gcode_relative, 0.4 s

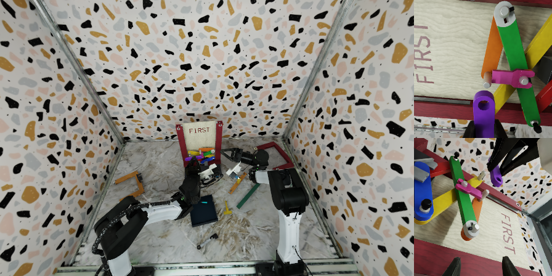R 463 -102 219, 25 96 15, -55 2 84, 39. L 420 37 220, 100 0 2, 2 -10 -99, 16. Camera -43 -27 865, 68 0 -73, -2 -100 -2

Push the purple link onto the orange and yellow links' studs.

T1 G91 G1 X0.0 Y0.0 Z0.0 A0.0 B0.0 C0.0 S39.6
T2 G91 G1 X0.2 Y-0.5 Z-0.2 A0.0 B0.0 C0.0 S0.1
